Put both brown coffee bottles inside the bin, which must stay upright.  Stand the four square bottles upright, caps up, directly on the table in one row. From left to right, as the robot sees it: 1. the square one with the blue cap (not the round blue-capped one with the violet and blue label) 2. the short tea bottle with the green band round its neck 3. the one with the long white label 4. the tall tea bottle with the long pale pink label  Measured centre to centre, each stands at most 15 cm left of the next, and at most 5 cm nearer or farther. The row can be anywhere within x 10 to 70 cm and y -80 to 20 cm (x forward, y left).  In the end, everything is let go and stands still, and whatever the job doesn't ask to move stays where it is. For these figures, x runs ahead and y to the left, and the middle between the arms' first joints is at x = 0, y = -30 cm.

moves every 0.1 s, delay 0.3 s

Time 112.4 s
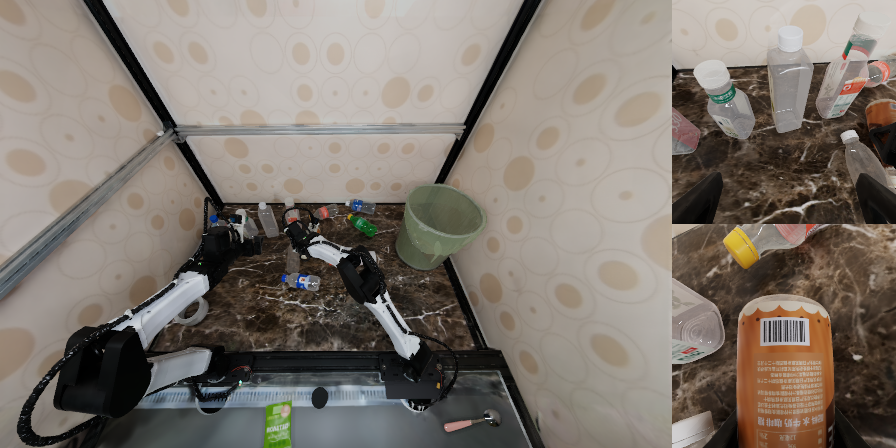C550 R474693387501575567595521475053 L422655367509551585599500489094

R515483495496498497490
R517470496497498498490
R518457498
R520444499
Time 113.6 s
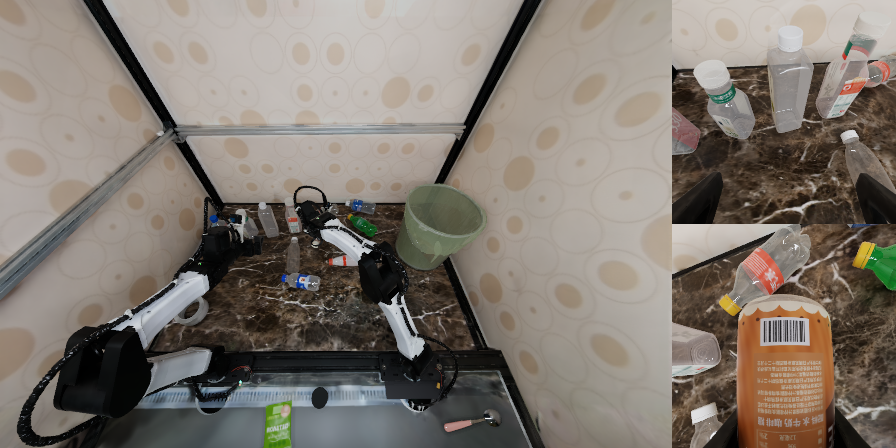C550 R493667388504579562594518471053 L422655367509551585599500489094

R549432494504505507490
R548430493505506508490
R548429492507506508490
R549431490507506508490
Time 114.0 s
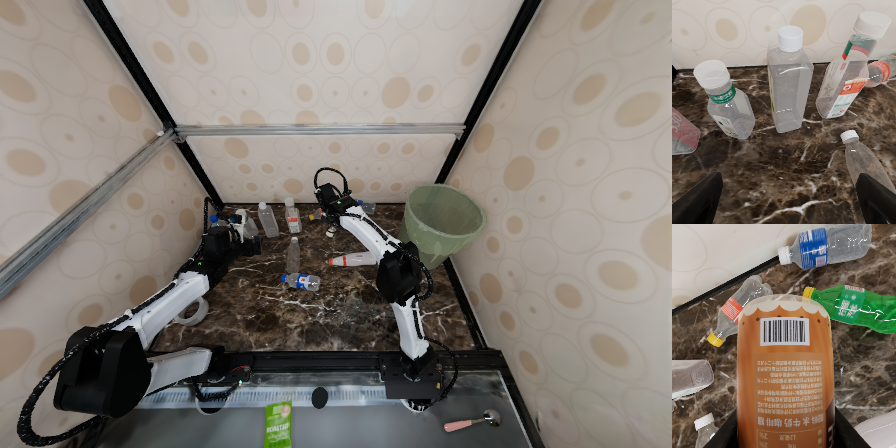C550 R509652389507579561590521463053 L422655367509551585599500489094

R549434487508506508490
R550436486508507508490
R550437484509507507490
R551439483509508507490
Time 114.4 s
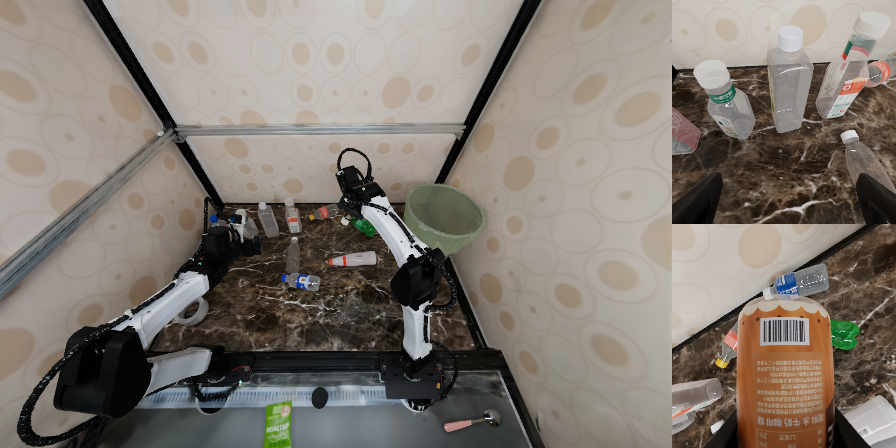C550 R525635389507576564585529456053 L422655367509551585599500489094

R553442480509508507490
R549450480508508507490
R544458480507508506490
R538463482506507506490
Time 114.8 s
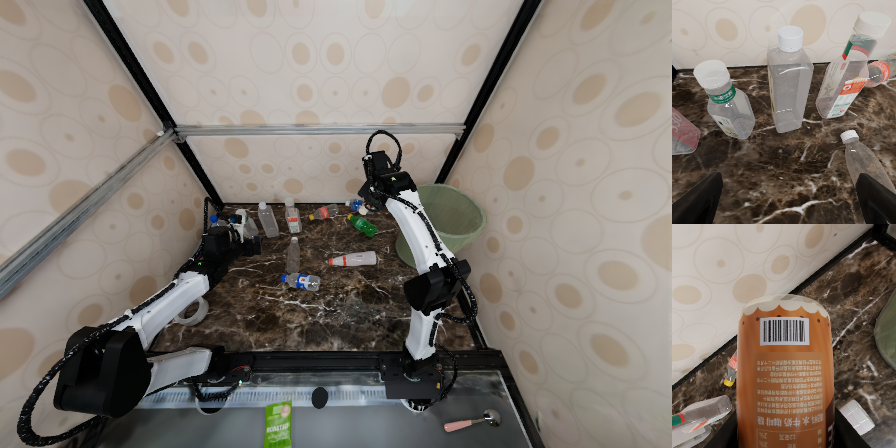C550 R542620387510572568578537449053 L422655367509551585599500489094

R538472484504508505490
R541477485503509505490
R541482485502510505490
R541486485502510505490
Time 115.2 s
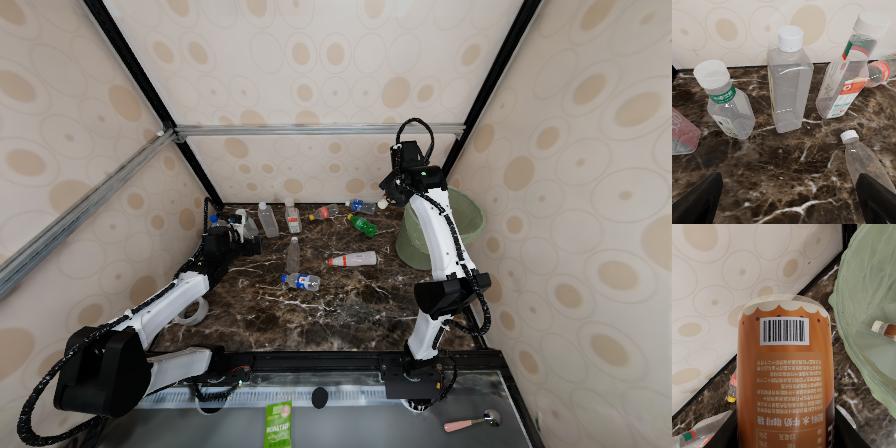C550 R555612384514571569572541444053 L422655367509551585599500489094

R540489487501510505490
R541492487501511505490
R527490490502508504490
R526494490501508504490
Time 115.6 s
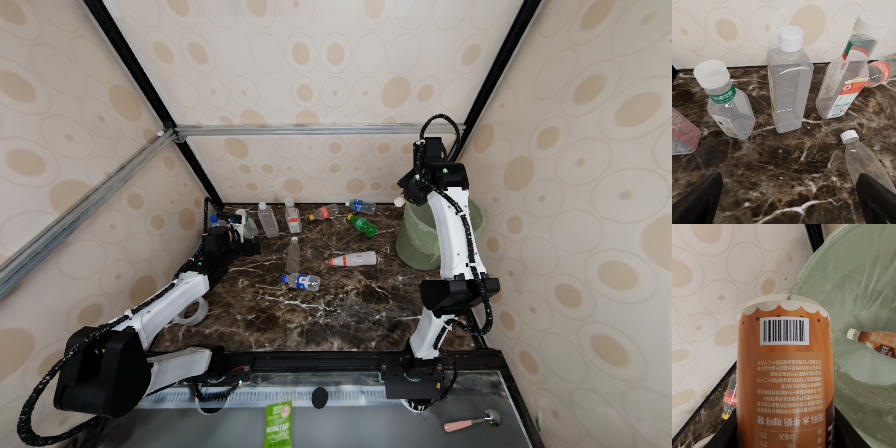C550 R572611381521573565563542434053 L422655367509551585599500489094

R528497490500508504490
R534499489499509504490
R530500492499508503490
R523503493499507503490
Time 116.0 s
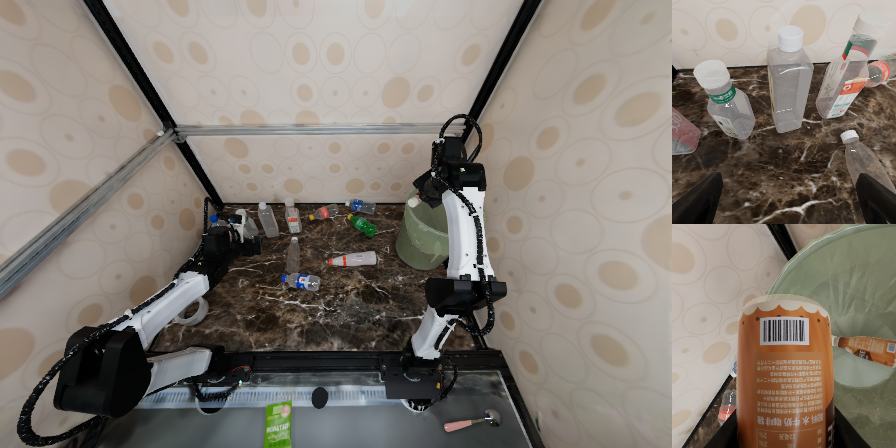C550 R581610378525574563556542428053 L422655367509551585599500489094

R517504494499505503490
R516503494500505503490
R517503494500505502490
R514503496500504502490
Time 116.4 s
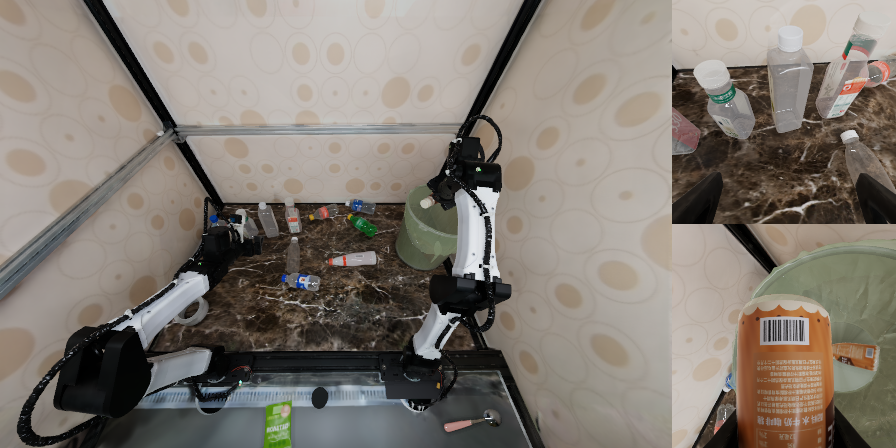C550 R592611375529576558548541422053 L422655367509551585599500489094

R510503497500503502490
R509503497500503502490
R508503498499503502490
R508504498499503502490
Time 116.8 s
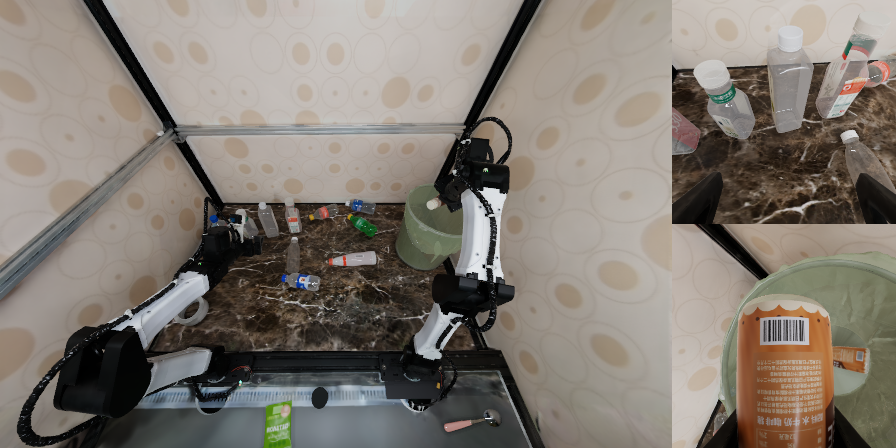C550 R597611374532576556544541420053 L422655367509551585599500489094

R507503498500503502490
R505499498501502500490
R503497498
R502497499
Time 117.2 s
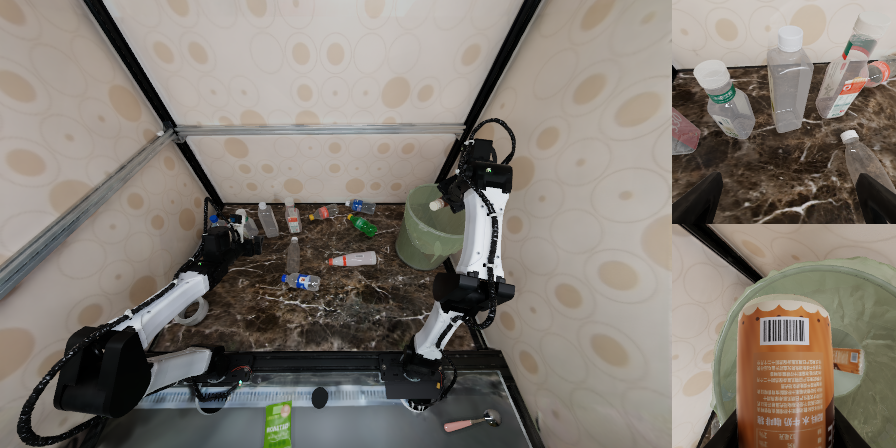C550 R600613373533578554541540418053 L422655367509551585599500489094

R502497499
R501497499
R502497499
R502497499
R501497499
R501497499
R501497499
R501496499
R501495499
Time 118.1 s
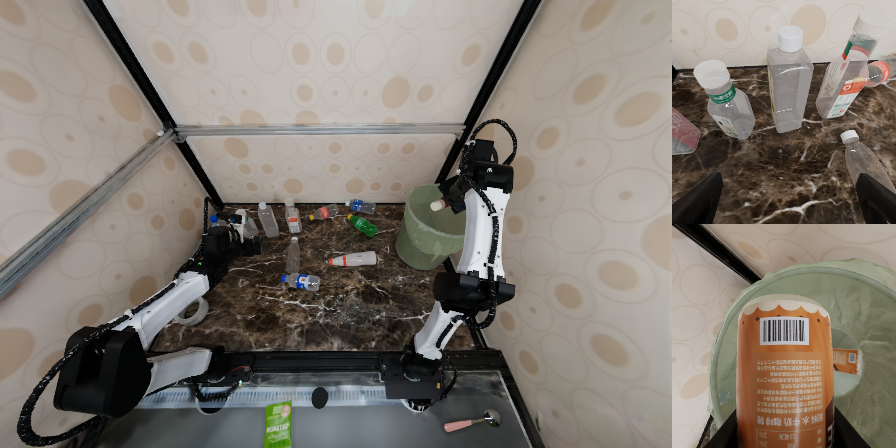C550 R600613373533578554541539418053 L422655367509551585599500489094

R500494499
R500494499
R500495498
R500496499
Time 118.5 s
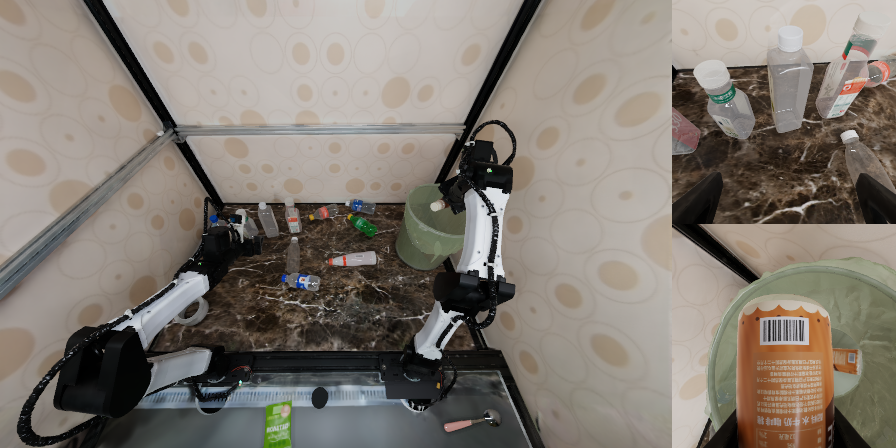C550 R600613373533578553540540418053 L422655367509551585599500489094

R500498499
hold
hold
hold
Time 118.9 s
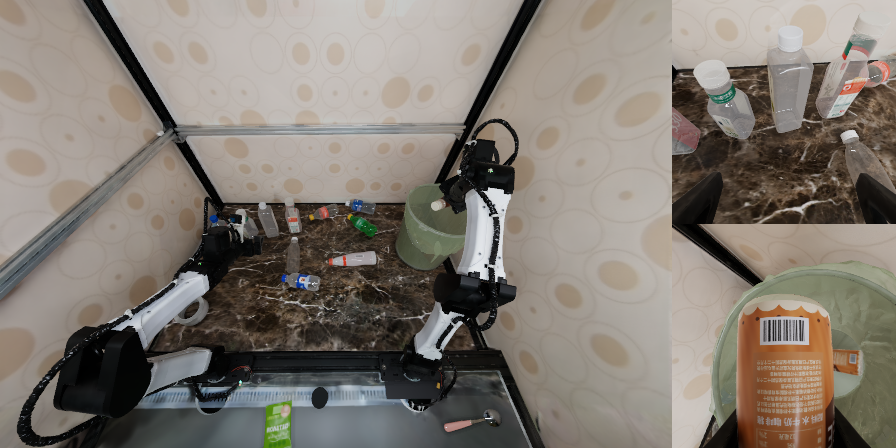C550 R600612373533577555541541418053 L422655367509551585599500489094

R499513508500500508490
R497527515500500516490
R497526515499499516490
R495538519496497518490
R495546522494494519490
R495551523493493520490
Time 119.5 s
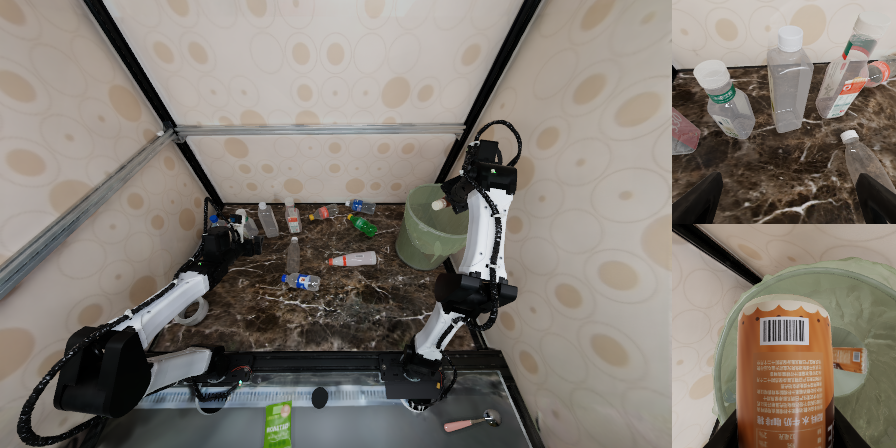C550 R602614373529578555535545418053 L422655367509551585599500489094

R497556519489493512490
R498559514485493503490
R497555511484492498490
R499555508483491493490
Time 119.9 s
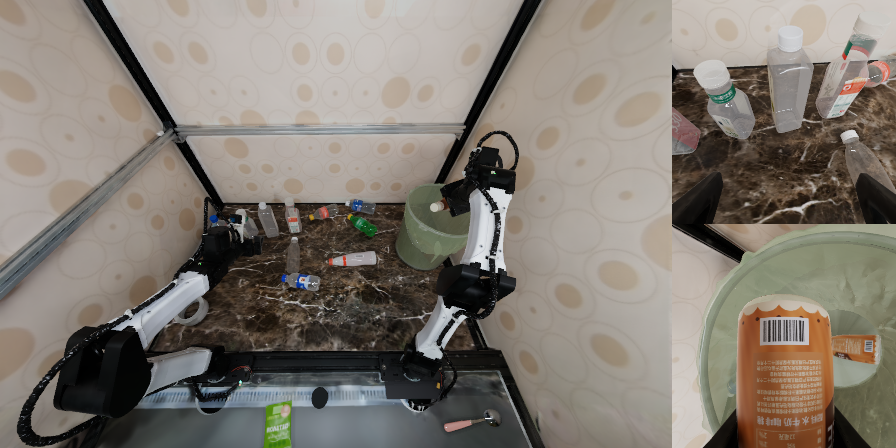C550 R603625378516584552530546416053 L422655367509551585599500489094

R498557507481489489490
R496551505483490490490
R496552504483490491490
R496554502483491493490
